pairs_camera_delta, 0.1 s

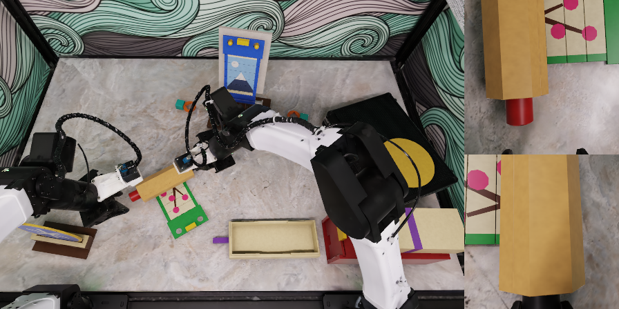R -89 22 743, -61 41 68, -48 -87 9, 24. L -252 107 656, 38 24 89, 47 78 -41, 43. Camera 708, 1 -47 -88

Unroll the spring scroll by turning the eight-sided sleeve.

R: position x=+10 y=+9 z=+2 rotation rx=-14.2 ry=+6.7 rz=-3.2 grip=-24 | L: position x=-4 y=-18 z=+7 rotation rx=+14.3 ry=-7.8 rz=+1.5 grip=+10
